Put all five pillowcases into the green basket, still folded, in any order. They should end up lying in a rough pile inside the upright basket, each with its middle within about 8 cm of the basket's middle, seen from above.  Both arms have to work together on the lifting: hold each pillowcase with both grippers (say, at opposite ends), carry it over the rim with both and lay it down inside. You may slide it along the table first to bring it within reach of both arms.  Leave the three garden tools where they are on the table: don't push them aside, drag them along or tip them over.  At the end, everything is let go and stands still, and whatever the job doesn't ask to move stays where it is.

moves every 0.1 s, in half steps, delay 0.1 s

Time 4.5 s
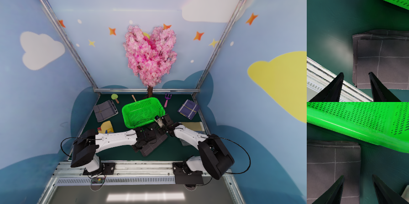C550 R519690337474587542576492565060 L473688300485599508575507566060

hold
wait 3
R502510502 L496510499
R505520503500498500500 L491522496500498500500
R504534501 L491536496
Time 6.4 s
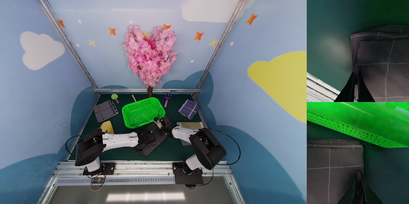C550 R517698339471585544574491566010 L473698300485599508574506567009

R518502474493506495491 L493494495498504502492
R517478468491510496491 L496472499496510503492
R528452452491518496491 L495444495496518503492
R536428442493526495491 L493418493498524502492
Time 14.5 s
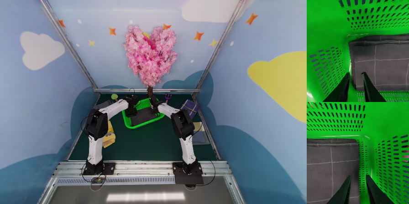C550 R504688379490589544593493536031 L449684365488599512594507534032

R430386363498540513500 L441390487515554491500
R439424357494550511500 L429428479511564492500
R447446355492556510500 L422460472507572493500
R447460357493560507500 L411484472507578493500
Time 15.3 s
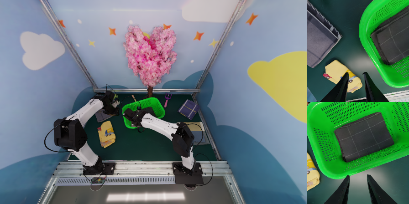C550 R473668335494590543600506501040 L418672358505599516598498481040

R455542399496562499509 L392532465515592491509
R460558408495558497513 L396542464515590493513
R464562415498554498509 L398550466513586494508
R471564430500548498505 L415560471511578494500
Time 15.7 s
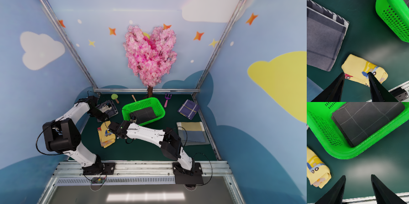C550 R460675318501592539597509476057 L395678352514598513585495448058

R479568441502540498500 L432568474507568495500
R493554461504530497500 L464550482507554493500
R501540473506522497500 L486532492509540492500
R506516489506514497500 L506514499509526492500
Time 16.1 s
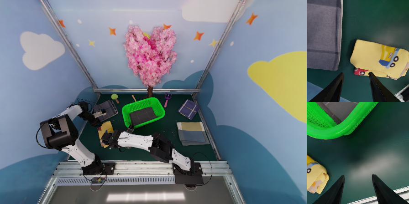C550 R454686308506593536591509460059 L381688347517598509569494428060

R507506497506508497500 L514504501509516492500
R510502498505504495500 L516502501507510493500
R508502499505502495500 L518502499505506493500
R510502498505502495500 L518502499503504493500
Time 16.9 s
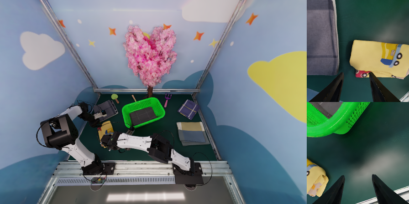C550 R454687307508593537589510455059 L382689347521597510562495421060

R508498501 L502496502
R507496503 L500494502
R504498501 L498496500
R504498501 L498496500
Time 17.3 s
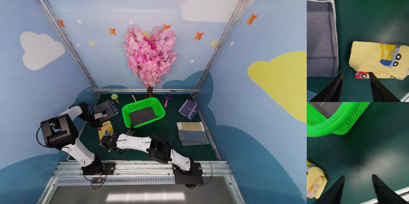C550 R454688307509592538589510456059 L383689347522597510561494421060

L498496500
L498496500
L498496500
L498496500
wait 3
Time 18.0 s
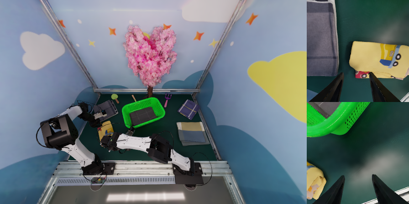C550 R455688307510592538589509456059 L383689348522597511561495421060

hold
R498496498
R498496498 L502510502
R498496500 L505520505
R500496500 L505536505
R500496500 L505548503
R498496498 L503554504
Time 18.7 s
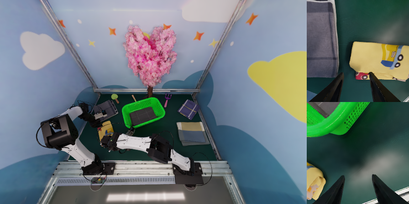C550 R455688307510592538589509456059 L383691348521597512561496421060

R498496500 L501558504
R498496500 L501556504
R498496500 L500552502
R498496498 L502540500496500499460
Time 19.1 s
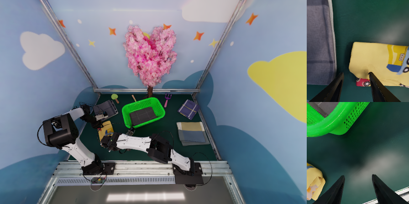C550 R455688307510592538589509456059 L383696348521597513561497421060

R498496498 L502530500496500499460
R498496500 L502526498494500499460
L503526495494500499479
L505526493491500498491
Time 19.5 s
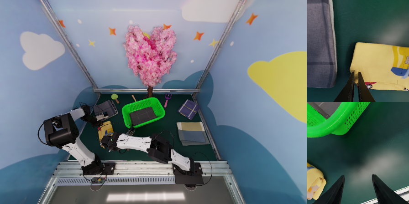C550 R455688307510592538589509456059 L383697349520597514561499421010

L505526493491500498491
L505524493491500498491
L509508492491498498491
L513490492494494499491
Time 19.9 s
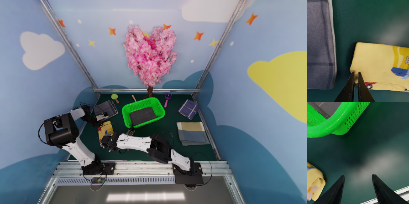C550 R455687307510592538589509456059 L383697349521597514561498421010

R498502500 L530490478494486499491
R498504500 L544490465494478499491
R498506500 L567492445494466499491
R498508500 L575492435496456499492
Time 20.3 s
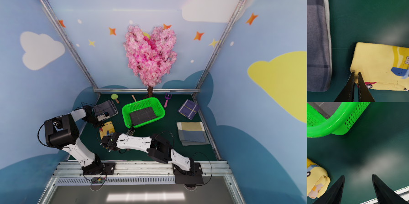C550 R455687307510592538589509456059 L387697347520597514565497424010

R500510500 L577492435498450500492
R500514500 L575492441498446500492
R502516500 L561492456500448502492
R500516500 L549492468500450502492
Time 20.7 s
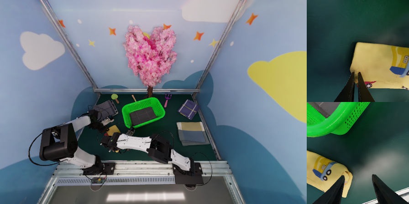C550 R455688307509592539589510456059 L402697335519597515578495438009

R502516500 L527492483501458504492
R500514500 L515492493503466504492
R502514500 L500492500503476504492
R502512498 L494492503503484504492
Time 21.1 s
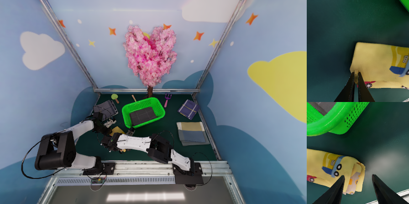C550 R455689307509592539589510456059 L408697331516597517587494451009

R502512498 L493492503503488504492
R502512498 L493492503503492504492
R502510500 L493492503505494503492
R504510499 L493492503505496503492
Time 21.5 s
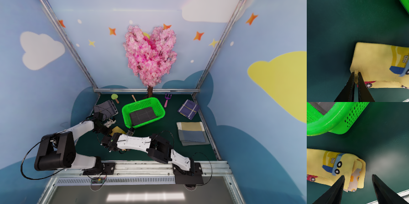C550 R454689307508592539589511456059 L408697331516597517589493455009

R502510500 L493492503505496503492
R502508500 L493494503
R500506500 L495496505
R500506500 L499496504
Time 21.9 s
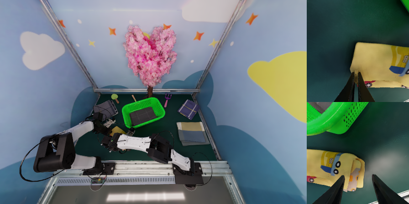C550 R455690307509592539589510456059 L408697331514597518590495457009

R500506500 L501496504
R500506498 L501496504
R500506500 L501498504
R500506500
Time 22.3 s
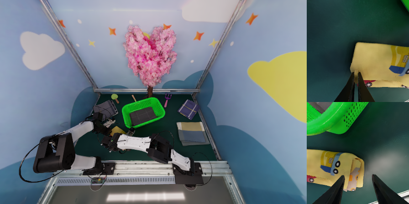C550 R455690307509592539589510456059 L408696331514597518590495457009

R500506500
R500504498
R500504500
R500504500
R500504500
hold
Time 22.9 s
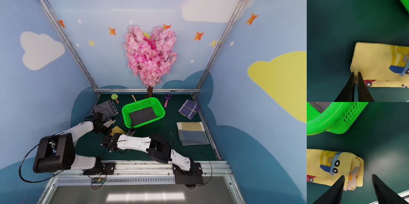C550 R455690307509592539589510456059 L407696331514597519590496457009

hold
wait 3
R502510500
R504522499
R506540499
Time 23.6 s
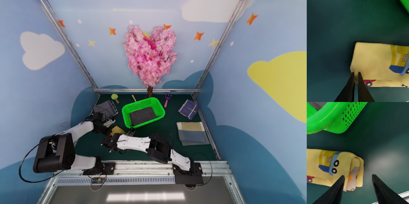C550 R455691307509592538589510456059 L407696331514597519590496457009

R506550497
R502550500
R498550500
R498542500
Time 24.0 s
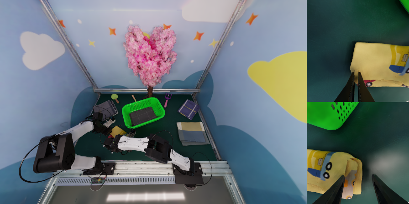C550 R456697307510592538589509456059 L408696331514597519590496457009

R498534500
R502532500500500498460
R502530500500500498460
R511530494497500494460
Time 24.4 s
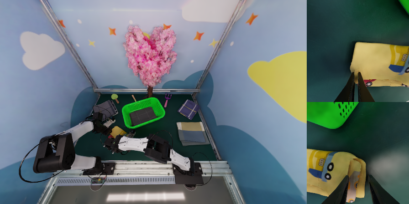C550 R454698308507591540589513456031 L408696331514597519590496457009

R517530493496500491479
R511530494497500494491
R507530495497500494491
R507528495497500496491
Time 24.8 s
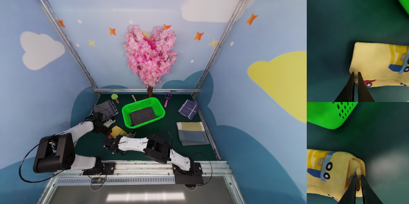C550 R455699308508591540589512456009 L408696331514597519590496457009

R506504497497498494491 L499490496
R504482501497496494491 L497480494498496500492
R505454503497490494491 L495452487498492500492
R503426504497486496491 L493426483500486500492
R501402504498482498491 L490408481500484502492
R499380506500482502491 L487404482500482502492
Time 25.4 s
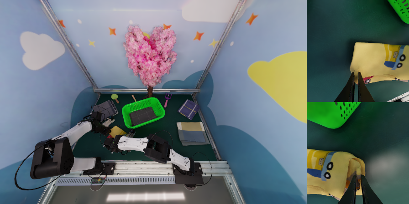C550 R455697307510592539591508459009 L408690329514597520591495459009

R501384504501484504491 L487424484496484503492
R506390499501486504491 L487444486496486503492
R508408499501492506491 L488470490496490503492
R506424499501494506491 L489482494496492503492
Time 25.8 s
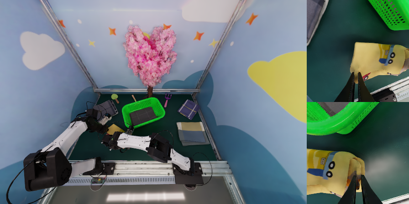C550 R455689309509592538593506464009 L407679328513597520593495464009

R504434501503496507491 L488486500499494504492
R502436502503498507491 L490486502501496504492
R500436502506498509491 L489488504503496504492
R501436504506500509491 L489488506503496506492
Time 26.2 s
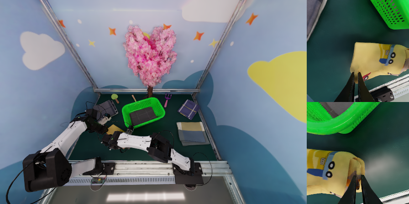C550 R455688308509592537594504466009 L407679326514597519594494466009

R501440504506500509491 L491488506503498506492
R499454504503500507491 L493490505
R501476504 L495494505
R503498504 L497498505
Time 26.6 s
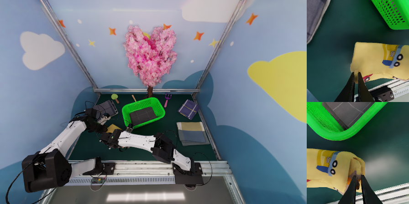C550 R455680308505592538594509466009 L406678327512597519594495466009

R502510502 L499500504
R500510502 L499500504
R500510502
R500510500
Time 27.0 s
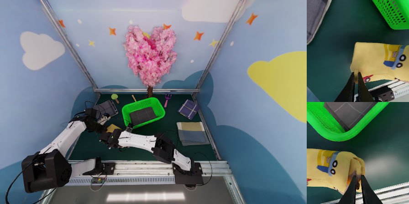C550 R455679309504592539594510467009 L406677327511597520594496467009

R500510500
R500508500
R500510502
R500510500
R500508500
R500508498
R500496500500498498491 L500486498500496500492
R500482502500494498491 L499472494500492500492
R509444515500484498491 L502438487500482498492
R515410526498474500491 L505408481500472498492
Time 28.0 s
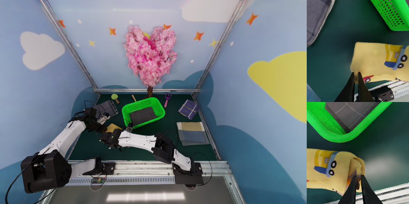C550 R455678309505592540594509468009 L406675327510597521595497468009

R539394556498462500491 L528402497498462498492
R564384580496456503491 L549412513495456497492
R584398602497454505491 L571450534491454496492
R588424614497454505491 L574480545485450497492
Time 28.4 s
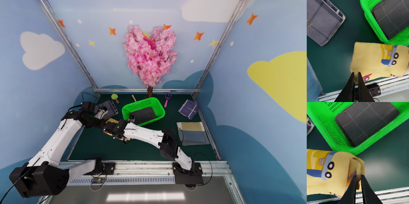C550 R462667321501592540598507481009 L411658331508596528598498480009

R582458621497452505491 L575506555482450499492
R572476627499454506491 L573514562484450501492
R567480632501452508491 L571516564488450502492
R566474634504452511491 L572516568491450504492
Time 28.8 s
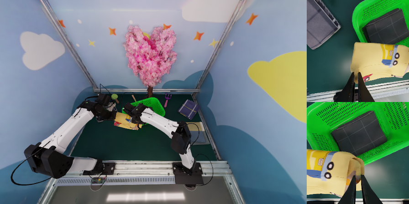C550 R481663344497594534600503500009 L429655344506596526600494500009

R562468639506452513491 L572518568491450506492
R559468640506450513491 L574518568491450506492
R542474628506450513491 L561520556491450508492
R533488612504450509491 L551520543489450508492
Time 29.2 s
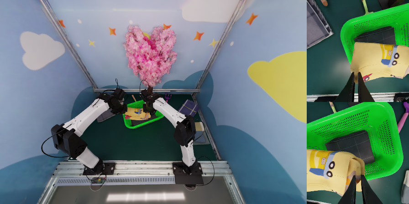C550 R494660364489594533599506515009 L443655356503596527598492516009

R524506587501456508491 L535532526487456508492
R520512574501460508491 L528542519488460510492
R509538549501468508491 L512574508488468510492
R500558535501474508491 L503596504488474512492
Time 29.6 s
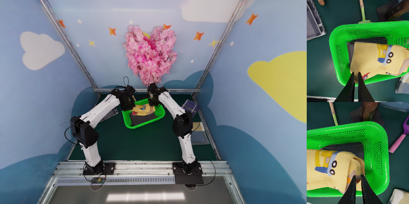C550 R502663380483594531595507532009 L454657363500596527594491532009

R489594518501482508491 L489630498490482512492
R483618515504488509491 L486656501492488512492
R478612514506492511491 L483652505496490511492
R477584520511494514491 L488626514501492508492
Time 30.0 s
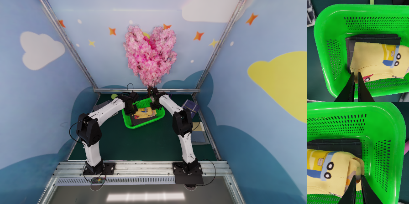C550 R505681380483595525593507537009 L455674361496598520592496538009

R476550527513494514491 L490592520507492505492
R478540522510494512491 L489574518507494505492
R481528518506494511491 L484558511503494507492
R482524512504496509491 L483552507501494508492
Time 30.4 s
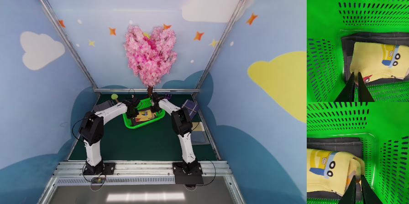C550 R504691382481594529592507538009 L456685362497597522592494539009

R483514507502496510523 L480544504499494508524
R484510503502496510523 L479538498498494509524
R484506503499496508518 L481534495496496509518
R483502505502496510500 L477536488492496512500
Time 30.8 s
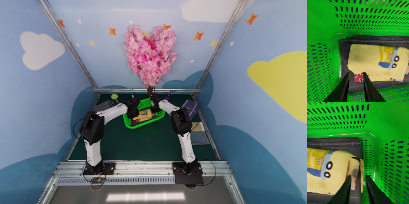C550 R504693382481594529592507538030 L457687365498596526591491540031

R481498508502496510500 L477538484490498512500
R481498508502496510500 L476538482488498512500
R483498507504496509500 L480536481490498510500
R487498508503496507500 L485524484491500508500
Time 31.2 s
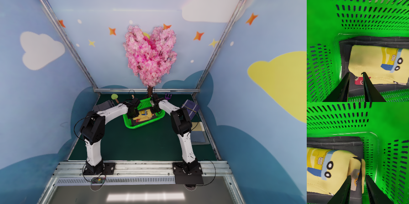C550 R503694382479594528592509539030 L456689365495597525591494541031

R491498508 L490510490495500505500
R496500503 L495500495
L497498496
hold
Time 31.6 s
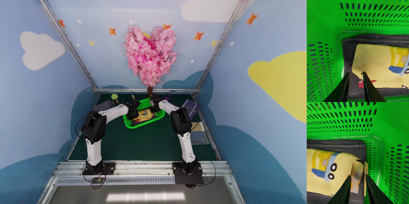C550 R502693383476593529591511541030 L454691363493597523591497541031

hold
hold
hold
hold
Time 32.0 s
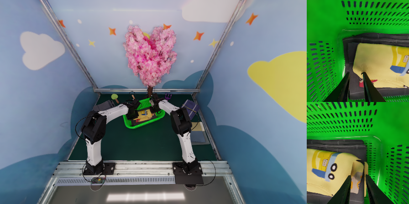C550 R502693383476592529591511541030 L454691363492597522591498541031

hold
L502498502
L503498504
hold
R502486498 L502486502
R504470497 L502476502
R521432490499502496500 L509448496
R536390483501504496500 L516420489502504500500
R574360470505508495500 L533402471505508503500
R607338454509512494500 L545392455505510505500
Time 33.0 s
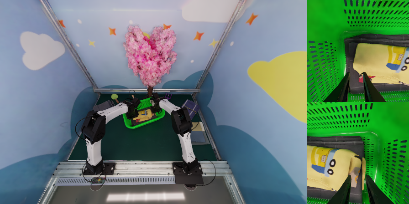C550 R505690381478594526591511539030 L454687363491597521591499541031

R639350436513514492500 L557398436507512505500
R656386422508514488500 L563408431507512505500
R661436413503514485500 L558428428505508507500
R661464413501512486500 L558442430505506507500
